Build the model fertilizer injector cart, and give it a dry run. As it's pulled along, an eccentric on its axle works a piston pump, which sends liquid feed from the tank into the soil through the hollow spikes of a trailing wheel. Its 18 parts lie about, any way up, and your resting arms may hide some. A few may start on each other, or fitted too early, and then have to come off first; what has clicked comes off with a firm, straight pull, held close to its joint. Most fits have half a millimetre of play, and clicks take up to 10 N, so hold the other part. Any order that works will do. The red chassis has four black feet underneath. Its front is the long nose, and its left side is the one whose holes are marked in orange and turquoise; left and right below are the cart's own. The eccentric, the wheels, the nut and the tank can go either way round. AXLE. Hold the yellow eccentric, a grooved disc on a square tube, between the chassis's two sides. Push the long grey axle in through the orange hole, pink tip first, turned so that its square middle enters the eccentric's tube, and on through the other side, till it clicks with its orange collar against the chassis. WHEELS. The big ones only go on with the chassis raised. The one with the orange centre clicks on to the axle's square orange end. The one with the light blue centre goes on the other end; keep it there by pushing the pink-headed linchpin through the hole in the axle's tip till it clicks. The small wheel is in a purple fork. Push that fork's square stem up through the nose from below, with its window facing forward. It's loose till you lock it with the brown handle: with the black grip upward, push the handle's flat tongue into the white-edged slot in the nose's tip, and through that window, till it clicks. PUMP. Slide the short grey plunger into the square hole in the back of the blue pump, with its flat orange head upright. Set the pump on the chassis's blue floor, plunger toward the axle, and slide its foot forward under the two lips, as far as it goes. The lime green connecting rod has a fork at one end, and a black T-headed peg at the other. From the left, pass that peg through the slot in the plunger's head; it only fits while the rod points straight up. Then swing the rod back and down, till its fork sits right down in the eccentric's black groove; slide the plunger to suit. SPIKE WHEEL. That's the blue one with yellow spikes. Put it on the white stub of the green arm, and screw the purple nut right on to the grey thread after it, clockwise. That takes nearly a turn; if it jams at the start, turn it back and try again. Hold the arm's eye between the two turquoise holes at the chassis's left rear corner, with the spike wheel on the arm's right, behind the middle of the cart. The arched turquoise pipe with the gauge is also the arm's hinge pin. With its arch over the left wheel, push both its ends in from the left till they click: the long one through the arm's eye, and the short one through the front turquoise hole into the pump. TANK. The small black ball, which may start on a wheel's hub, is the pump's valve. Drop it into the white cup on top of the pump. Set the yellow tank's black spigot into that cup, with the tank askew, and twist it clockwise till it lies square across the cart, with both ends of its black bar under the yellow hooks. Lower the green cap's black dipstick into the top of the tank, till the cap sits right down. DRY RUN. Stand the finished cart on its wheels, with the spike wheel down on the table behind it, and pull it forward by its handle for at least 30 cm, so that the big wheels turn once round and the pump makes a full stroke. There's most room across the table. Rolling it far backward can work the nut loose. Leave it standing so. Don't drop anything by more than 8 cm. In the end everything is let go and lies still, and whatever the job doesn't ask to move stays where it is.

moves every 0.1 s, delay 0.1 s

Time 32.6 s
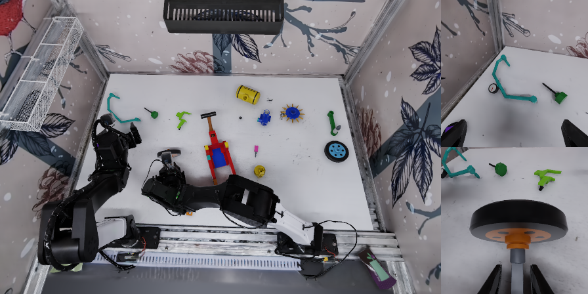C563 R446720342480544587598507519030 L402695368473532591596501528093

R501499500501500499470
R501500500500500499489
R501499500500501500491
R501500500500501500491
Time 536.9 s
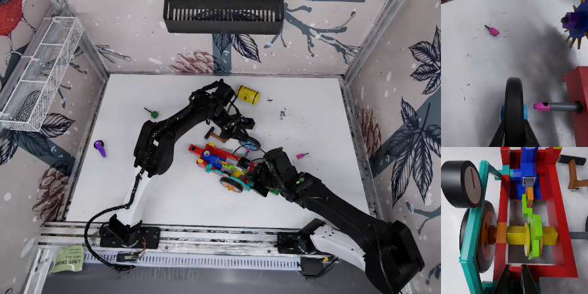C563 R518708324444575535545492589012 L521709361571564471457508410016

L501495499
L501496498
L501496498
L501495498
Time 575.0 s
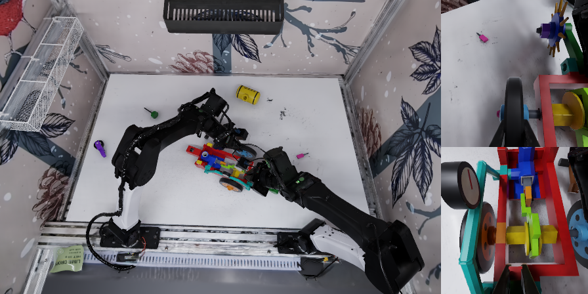C563 R517708324443574535543491590012 L515706350575561476460513409016

R500501498 L495505483496502501490
R500501498 L496506483496503501490
R500502498 L497505486496503501490
R500502498 L498504489497502500490
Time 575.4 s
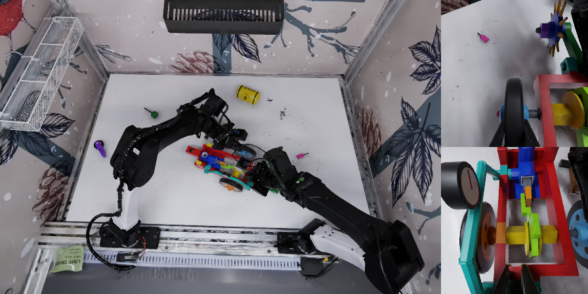C563 R517708324443574535542490590012 L515706350575562477461514409016

R500502498 L498504489497502500490
R500502498 L498504489497502500490
R500502498 L498504489497502500490
R500502498 L498504489497502500490
R500502498 L498504489497502500490
R500502498 L498504489497502500490
R500502498 L498504489497502501490
R500502498 L498504490496502501490
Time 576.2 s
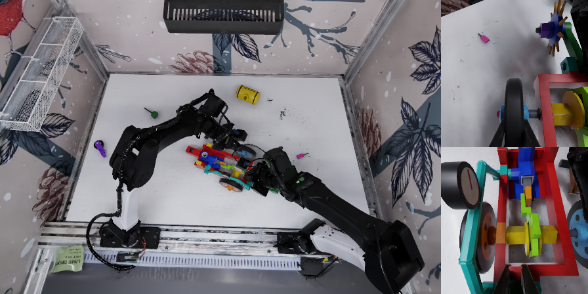C563 R517708324443574535542490590012 L515706350576561478461515409016

R500502498 L498504490496502501490
R500501499 L499504490496502501490
R500501499 L499504491496502501490
R501501499 L499504491496502501490
R501502499 L499503491496502501490
L498504492496502501490
L498503492496502501490
R501502499 L498503494497501500490
L499503494497501500490
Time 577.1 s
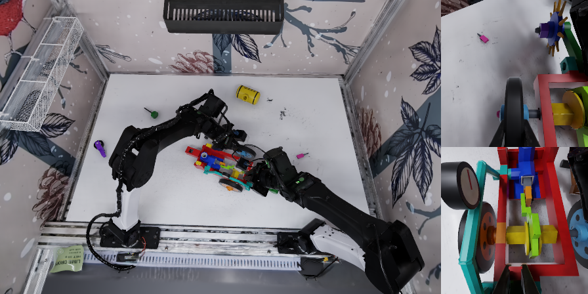C563 R517708324442574535542490590012 L515706350576561477460515409016

L498503495497501501490
R501502499 L499503495
R501502499 L499503495
L499503495
R501502500 L499503495
R501502500 L499503495
R501502499 L499503495
L499503495
R501502500 L499503495
R501502500 L499503495
R501501501 L499503495496500501490
R501501502499503500490 L499503494495500502490
R502500502499503500490 L499503493495500502490
R502499503500503500490 L498504492494500502490
R502500504500503500490 L498505491493500503490
R502499505500504500490 L498506490493500503490
R502499505501504500490 L497507489492500503490
R502499506501504500490 L497507487492500503490
R502499506501504500490 L497508486491500503490
R503498507501504500490 L496508485491500504490
R502498507501504500490 L495508485491500504490
R502498507501504500490 L495508484491500504490
R502498507501504500490 L494507484491500504490
R502498507501505500490 L494507484491500504490
R502498507501505500490 L494506483491500504490
R503498507501505500490 L494506482491501504490
R503498507501505500490 L494506482491500504490
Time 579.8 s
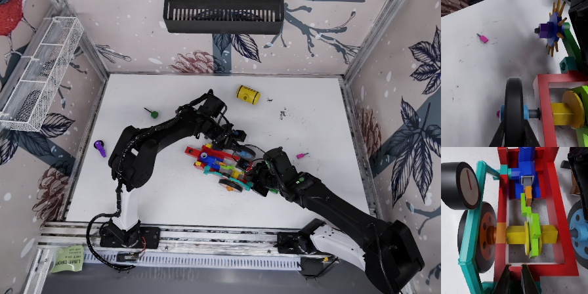C563 R517708324442574534541490591012 L514706349576561477461515409016

R503498507501505500490 L495505482491500504490
R503498508501505500490 L496505481491501504490
R503498508501505500490 L497506481491501504490
R503498508501505500490 L497506481491501504490
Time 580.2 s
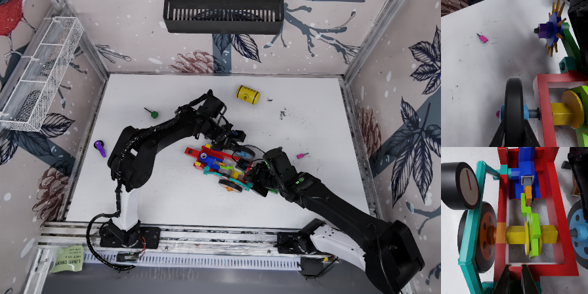C563 R516708324442574534541490591012 L514706349576561477461515409016

R503498508501505500490 L497507481491501504490
R503499507501505500490 L497507481491501504490
R503499507500505500490 L497507481491501503490
R503499507500505500490 L497507482492500503490
R503499507500505500490 L497506484492500503490
R503499506500505500490 L498505488494500503490
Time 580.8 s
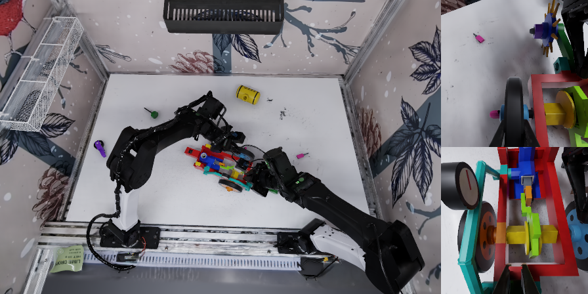C563 R517708324442574534541491591012 L513707346575561475460513409016

R502498506501504500490 L499502494496499502490
R502499505500504500490 L499502495496499502490
R502499504500503500490 L499501496497499502490
R502500503500503500490 L499501497498499501490
R502500502 L500500498
R501500501499502500490 L500500500499498501490
R501501501 L500499501
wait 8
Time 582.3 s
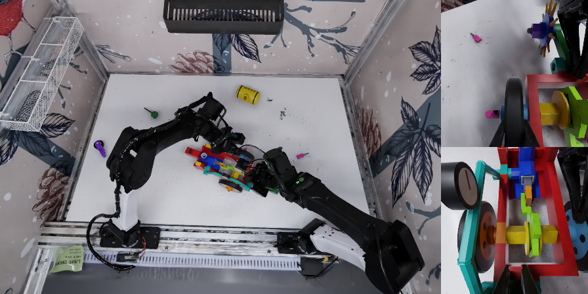C563 R517708324442574534541491591012 L513707346575561475460512409016

hold
hold
hold
hold
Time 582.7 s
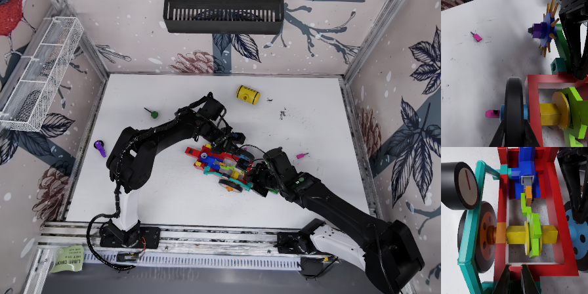C563 R517708324442574534541491591012 L513707346575561475461511409016

hold
R502501501497502500490 L500500501
R502502502496502501490 L500501501499500500490
R502502503495502501490 L500503502498500501490
R502501504494502502490 L500504502496500501490
R503500506494502502490 L502504503496500501490
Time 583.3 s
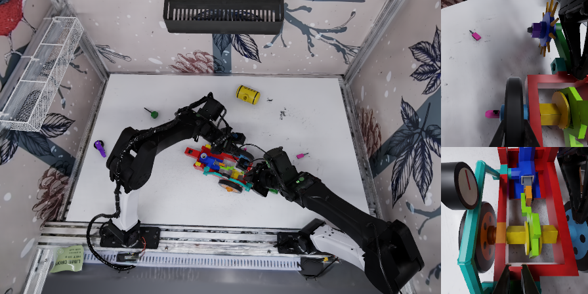C563 R516708323440574531540494591012 L513707346574563475461509408016

R504500507494503501490 L503504504495501500490
R505500508495504501490 L505504505495502499490
R506501509494505500490 L506505505495503498490
R506503508494505500490 L506506505494503498490
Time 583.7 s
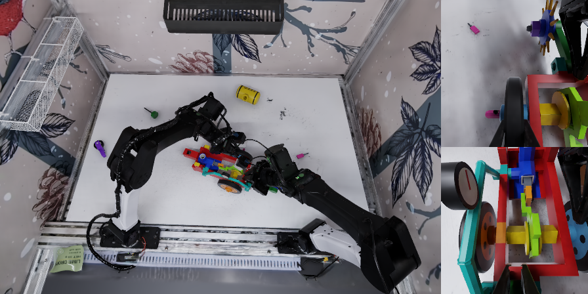C563 R516708324438574527539499592012 L512708346572565474463505407016

R506503508494505500490 L506506505494503498490
R506502507495505500490 L506506505494503497490
R506501507496505499490 L506506504493503497490
R505500506497505499490 L506504503494503496490
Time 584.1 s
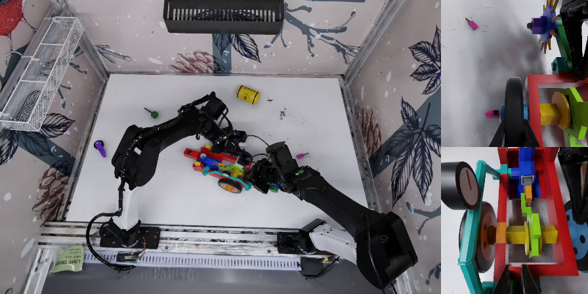C563 R516709325437574525539503592012 L513710347570566472463501407016

R505501505498505499490 L506503502495503495490
R505501504498505499490 L506501501496503495490
R505501504498505498490 L506501501496503495490
R505501504498505498490 L506501501496503495490
R505501504498505499490 L506501501496503495490
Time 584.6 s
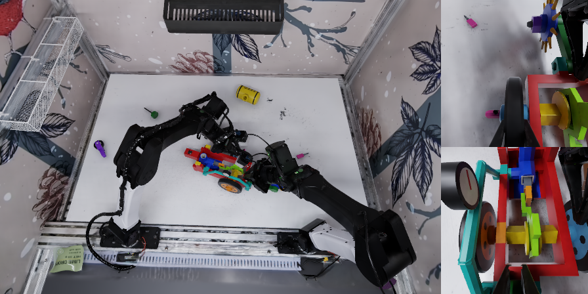C563 R517709325438574524540504592012 L513710347570566471462499407016

R505501504498504499490 L505500501497503495490
R505501504498504498490 L505500500498502495490
R504501504498504498490 L505500500498502496490
R504501503498504498490 L504500499499501497490
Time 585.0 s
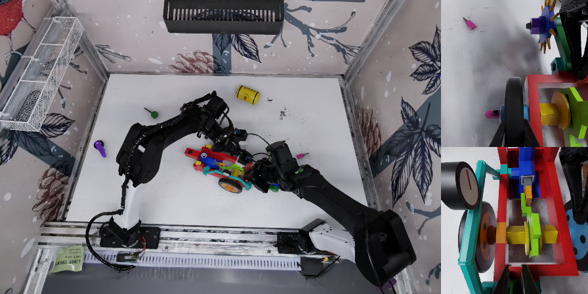C563 R517709325438574524540504592012 L513710348570564469461498408016

R504501503498504498490 L504500499499501497490
R504501503499503498490 L503500499
R504501503499503498490 L502500499
R504501503499503498490 L502500499
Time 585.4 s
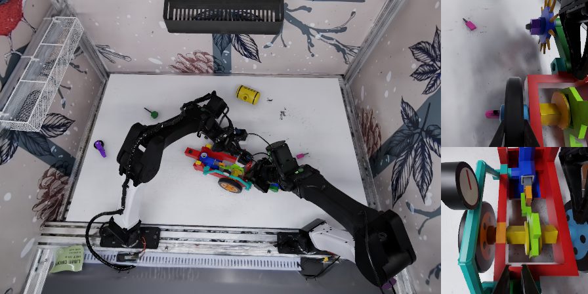C563 R517709325438574524540504591012 L513710348571563468461497408016

R504501503499503498490 L502500499
R504501503499503498490 L502500499
R504501503499503498490
R504501503499503498490
R504501503499503498490
R504501503499503498490
R504501503499503498490
R504501503499503498490
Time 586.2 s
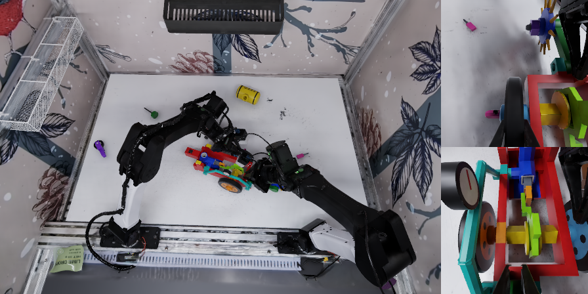C563 R517709325438574524541504591012 L513710348571563468461497408016

R504501503499503498490
R504501503499503498490
R504501503499503498514
R504501503499503498513
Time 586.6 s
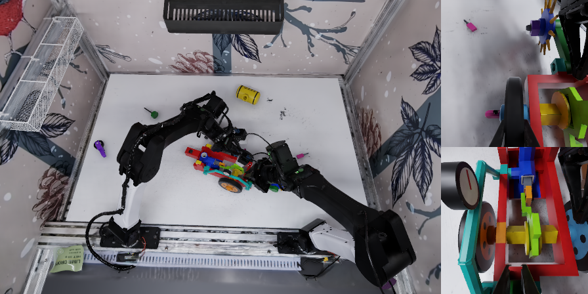C563 R517709325438575524541504591013 L513710348572562468461498408016

R503501503499503499510
R493493504504498503500 L497500498
R486487505507494506500 L496501499
R487487505507494506500 L496501499
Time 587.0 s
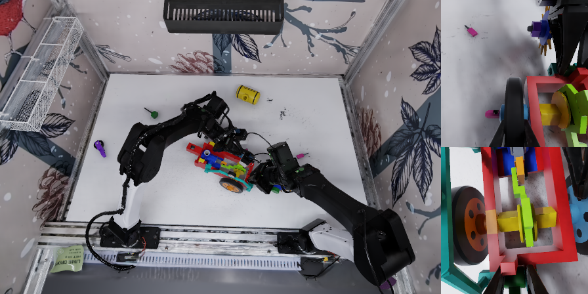C563 R521713325445580524549508587023 L515710348573560467460499408016

R487482504507493506500 L496501499
R487476504507493506500 L496501499
R488466503507493506500 L497501500
R488457503507493507500 L497501500
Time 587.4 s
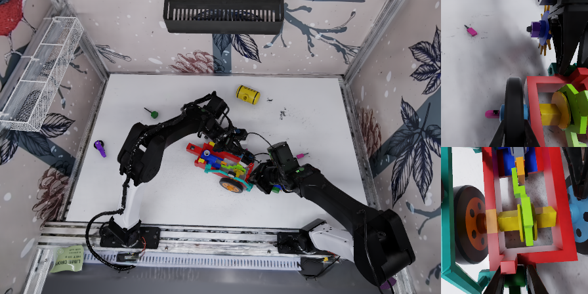C563 R521711324445580523548508587023 L514710348573560467460498409016

R491451502508493507500 L498501500
R495450500507493507500
R498444501508493508500 L499501502
R502438503509495510500 L498501502
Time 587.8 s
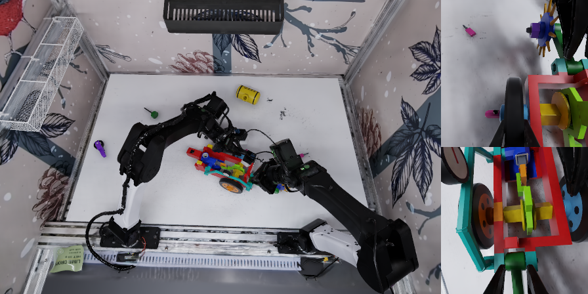C563 R525704322448583521549508587023 L514710347573560466459498409016

R504446505507499508500 L498501502
R505456506503504507500 L499501502
R502469510501508505500 L499501502
R502476515500512503500 L499501502
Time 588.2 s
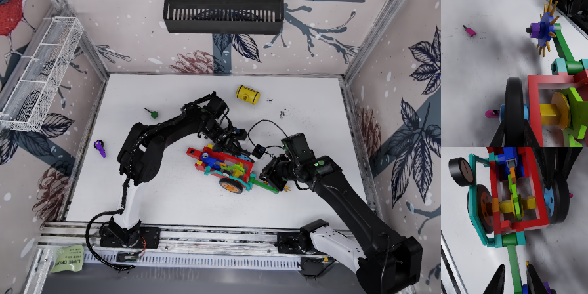C563 R531697322452585523556510582023 L514710347573560466459498409016

R501481520500515502500 L498501502
R500483525500518502500 L499501502
R500483528501520502500 L499501502
R500483529502520503500
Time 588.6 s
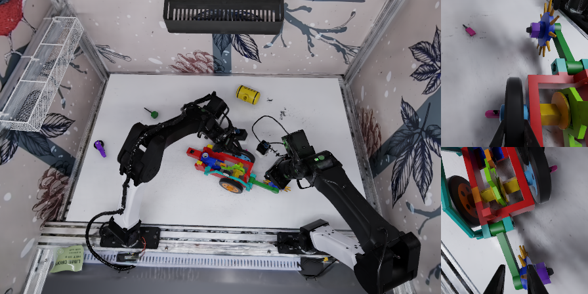C563 R536700323464591521572513568023 L514710347572560466460497409016

R501483530503521503500 L499500502
R501483530504521502500
R501484530504521502500
R501484530505522502500
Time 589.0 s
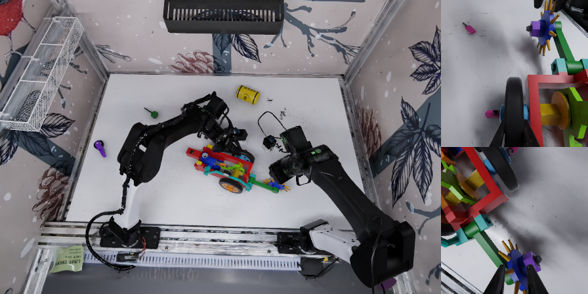C563 R542702326478595520587510549023 L514710347572561467460497408016

R501485530506522502505
R502485530506522501505
R502486530507522501500
R503486531508523500500
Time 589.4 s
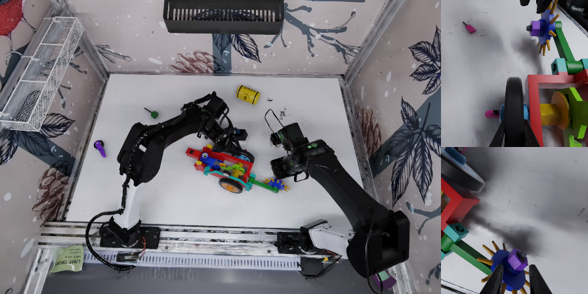C563 R547704328491598519596504526028 L514710347572561467460497408016

R504487530509523500500
R504487531509523500500
R503487530510522500500
R501487529511519501500
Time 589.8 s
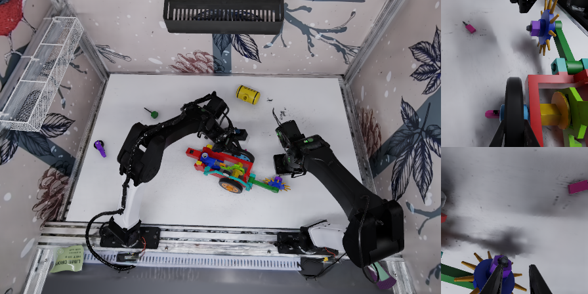C563 R553706331505598517600494502028 L514710348572561467460497408016

R499487528511516502500
R494485526511510504500
R493485526511508505500
R492485526512508505500
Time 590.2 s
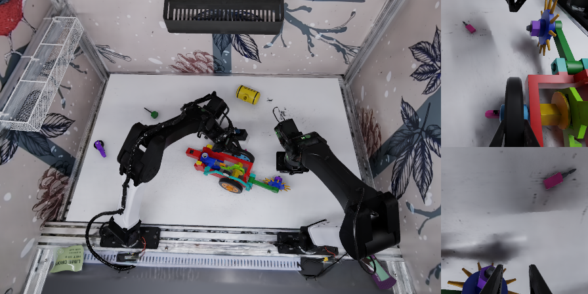C563 R556707332514598516599488488028 L514710348572561467460497408016

R493487526511508504500
R493487526511509503500
R493487526511508504500
R490486525511505505500
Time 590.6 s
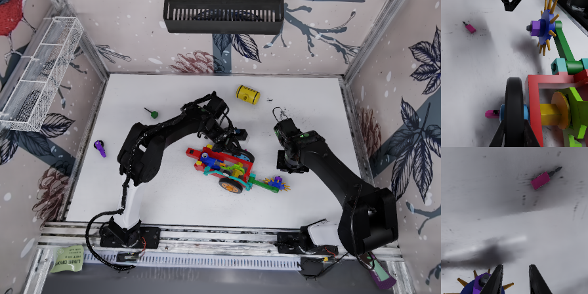C563 R559708333520597515596483478028 L514710348572562467460497408016

R488486523511502506500
R486485523511500507500
R485485523511499508500
R485486522510498508500
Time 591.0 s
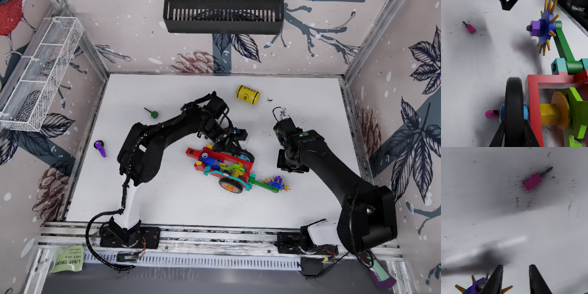C563 R559708333522596515595482475028 L514710348572562467460497408016

R485486522510498508500
R485487521510498507500
R488491516508498506500
R491494510505498505500
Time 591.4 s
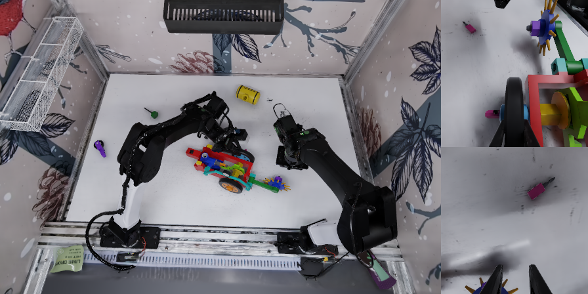C563 R557705337518596521596487474028 L514710348572562467460497408016

R495496505503499503500
R497497502
R499498501
hold
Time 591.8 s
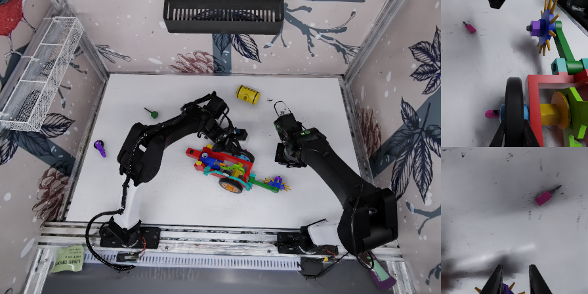C563 R556704339515596524596491474028 L514710348572562467460497408016

hold
R507502501500507497500
R514505503501514494500
R520507505502520491500
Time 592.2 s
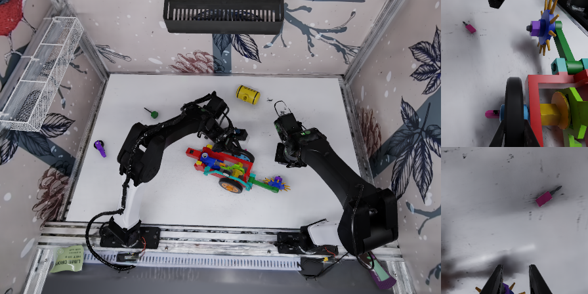C563 R556704339516595525595491472028 L514710348572562467460497408016

R524510505502524489500
R527511505502526487500
R528510505504528487500
R529509506506528486500
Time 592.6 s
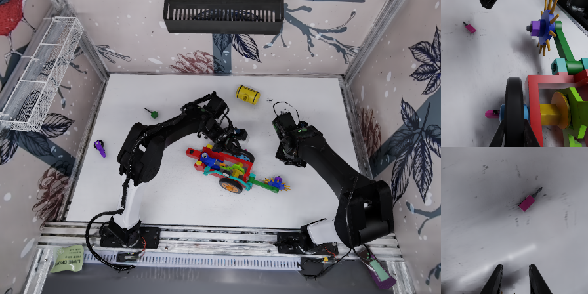C563 R562707341530593522586484452028 L514710348572562467460497408016

R529509505507527485500
R529508505508526485500
R529507505509526485500
R529506506511526484500
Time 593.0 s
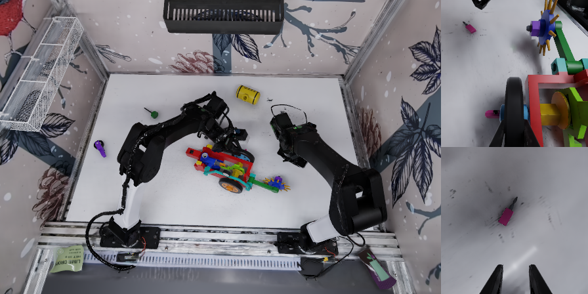C563 R568709342544588518571478433028 L514710348572562467460497408016

R529506506512525483500
R528506505513524483505
R528505505513523483505
R528505504514522482500
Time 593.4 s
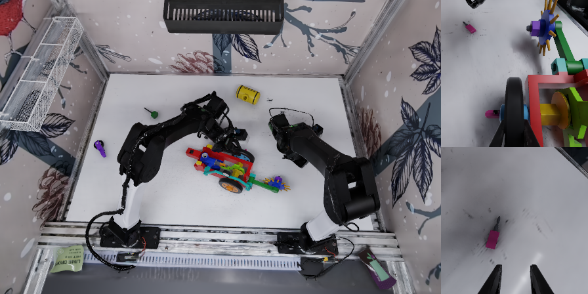C563 R574712345558580515551479417032 L514710348572562467460497408016

R527505504515521482500
R526504504516519482500
R525503504516518481500
R522503503516516481500
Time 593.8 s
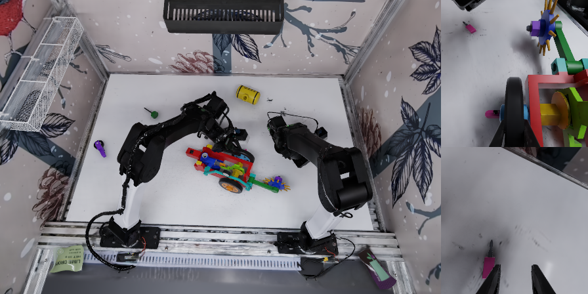C563 R580714347571569514532486406032 L514710348572562467460497408016

R520504503516515482500
R512503503514511484500
R505503503512507485500
R498504502509503487500
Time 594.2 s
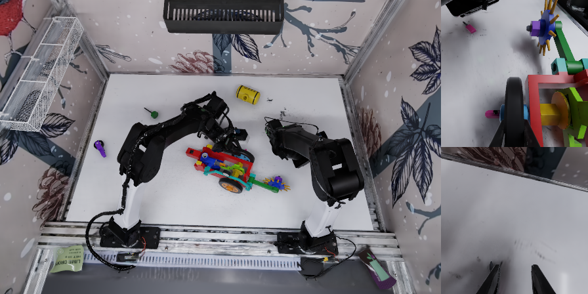C563 R583716348580559512519495402032 L514710348572562467460497408016

R493505501507499489500
R489505500504496491500
R488505499502495492500
R487507497500494492500
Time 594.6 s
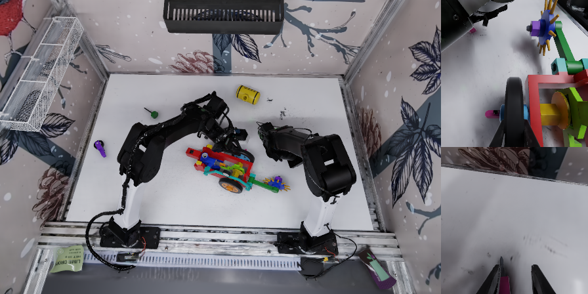C563 R578717350582555519521502402032 L514710348572562467460497408016

R487508496499493493500
R493507495498495493500
R496506494498496493500
R498507493497496492500
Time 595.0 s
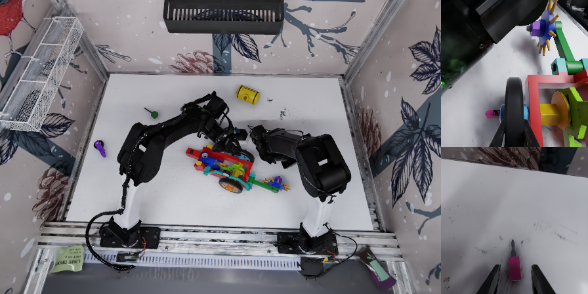C563 R573718352580554525527504404032 L514710348572562467460497408016

R497508493497496492500
R500507492496497492500
R501507492496497492500
R501506492496497492500
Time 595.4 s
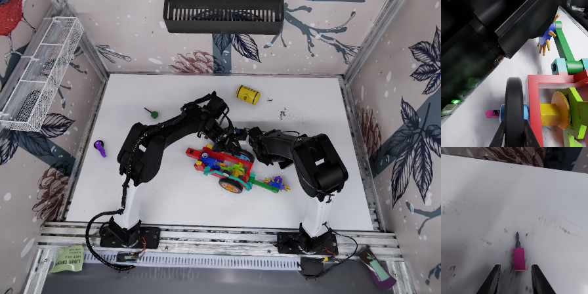C563 R570719352580554527530504405032 L514710348572562467460497408016

R498506492497496492500
R498507492497496492500
R501506492497497492500
R505506492496498492500
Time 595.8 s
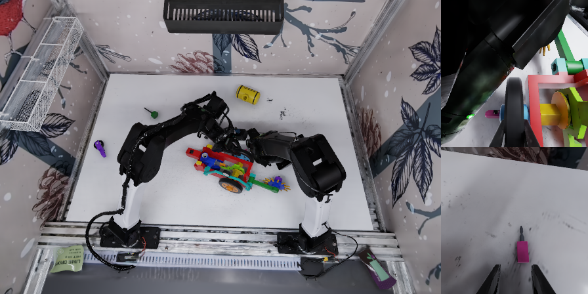C563 R567720352579554530533505406032 L514710348572562467460497408016

R507505491496499492500
R508505491496499492500
R508505491496499492500
R508505491496499492500
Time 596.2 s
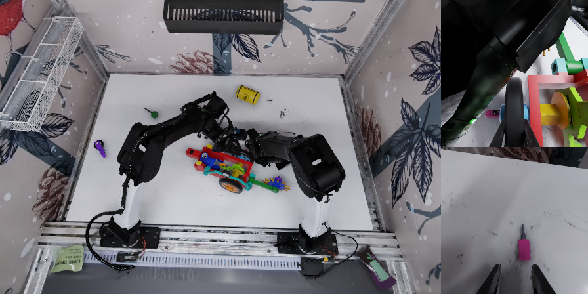C563 R567720352579553530533504406032 L514710348572562467460497408016

R506504492496499493500
R504501494498499495500
R503498496499500497500
R502498497
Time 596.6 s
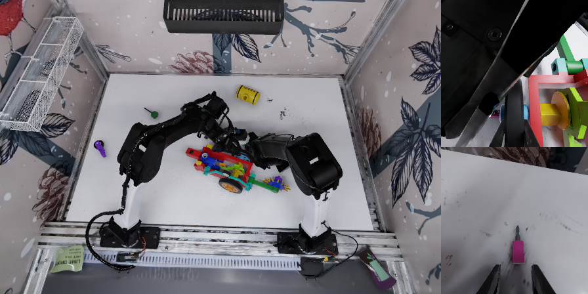C563 R568721351581550530534501406032 L514710347572562467460497408016

R502500496
R502500496
R501501497
R501501497
